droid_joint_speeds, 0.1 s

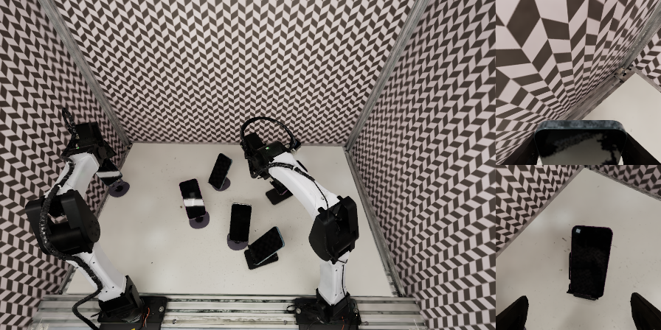R joints 32 111 107 -69 42 78, 417 -175 221, 53 -46 -71, -75 -64 -14, 97. L joints 18 108 92 -27 -24 -21, 471 534 210, 50 59 -63, 76 -65 -1, 71. Camera -96 -47 869, 63 0 -78, 1 -100 1

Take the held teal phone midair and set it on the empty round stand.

[-0.10, 0.32, 0.45, -0.29, -0.02, 0.13, 0.01, 0.00, -0.01, -0.03, 0.02, 0.00, 0.02, 0.39]
